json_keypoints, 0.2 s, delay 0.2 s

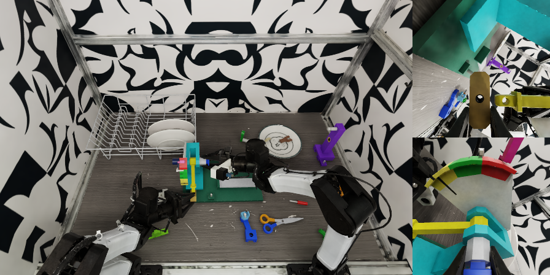R 327 65 193, 17 98 -13, 59 1 81, 26. L 234 116 88, 51 -79 -35, 58 1 82, 22. Camera -125 73 887, 63 -2 -78, -1 -100 1
{"right": {"points": [306.3, -52.7, 208.7, 313.3, 64.4, 174.4, 340.4, 64.6, 211.2]}, "left": {"points": [172.8, 210.4, 130.3, 245.6, 116.0, 105.3, 221.5, 115.7, 71.0]}}

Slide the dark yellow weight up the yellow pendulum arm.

{"right": {"points": [306.3, -52.7, 208.7, 317.6, 64.4, 180.3, 336.1, 64.6, 205.4]}, "left": {"points": [172.8, 210.7, 131.2, 240.8, 114.7, 103.6, 224.7, 114.5, 79.8]}}
